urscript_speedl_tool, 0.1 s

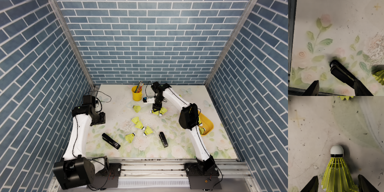R 91 805 550, -20 98 1, 10 1 99, 57. L -287 694 368, -5 95 30, 99 0 17, 52. Camera 883, 0 77 64, 100 0 0

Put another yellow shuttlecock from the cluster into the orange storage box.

speedl(in_tool([-0.008, 0.010, 0.123, 0.00, 0.00, 0.00]), a=5) # right
rq_move(94) # right
speedl(in_tool([0.000, 0.000, 0.000, 0.00, 0.00, 0.00]), a=5) # left
rq_move(109) # left
